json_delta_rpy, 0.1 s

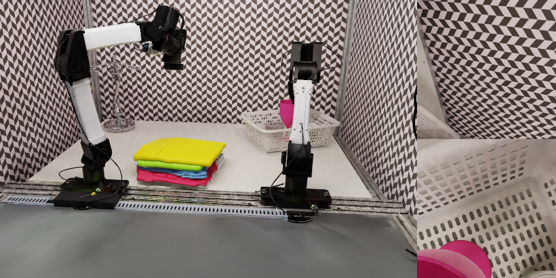R 533 -371 167, 52 0 -86, 0 -100 0, 32. L 366 88 377, 90 -19 -38, 38 -6 92, 90. Camera -955 -148 541, 93 10 -34, 10 -99 0

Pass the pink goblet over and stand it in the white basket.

{"right": {"position": {"x": -10.0, "y": 0.2, "z": 11.2}}, "left": {"grip": 1.00}}
